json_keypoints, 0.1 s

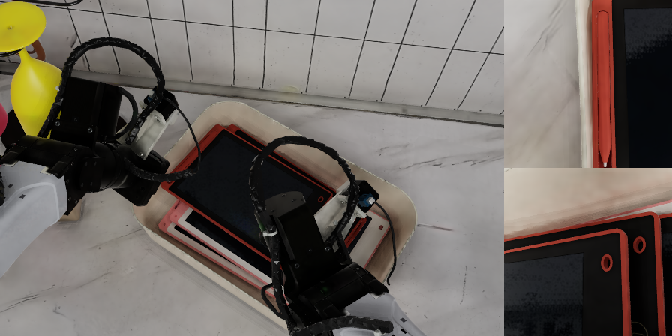R 493 -8 55, 73 7 -68, -41 -75 -51, 43. L 542 210 77, 50 -28 -82, -48 -88 1, 3. Camera 160 24 766, 50 6 -86, 13 -99 1
{"right": {"points": [405.9, -16.3, 137.2, 506.1, 15.6, 71.4, 479.9, -32.3, 38.9]}, "left": {"points": [482.2, 243.2, 174.7, 536.9, 199.6, 76.6, 548.0, 219.9, 76.4]}}

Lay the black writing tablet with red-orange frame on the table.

{"right": {"points": [401.9, -14.7, 158.6, 505.4, 27.2, 104.2, 482.5, -17.3, 64.1]}, "left": {"points": [482.2, 243.3, 174.7, 537.6, 200.9, 76.6, 547.2, 218.4, 76.4]}}
